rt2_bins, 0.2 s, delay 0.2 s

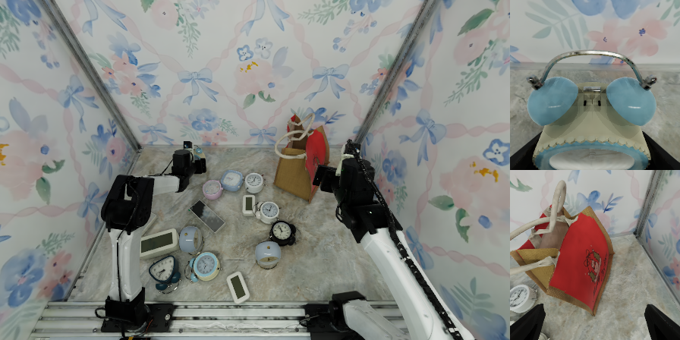R 360 -299 286, 88 -12 -45, -17 -98 -7, 92. L 612 238 49, 88 -1 -48, 0 -100 1, 83. Camera -46 -48 796, 63 0 -78, 0 -100 0

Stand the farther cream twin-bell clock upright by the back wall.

0 128 128 128 128 128 128 0 129 128 128 127 128 128 86
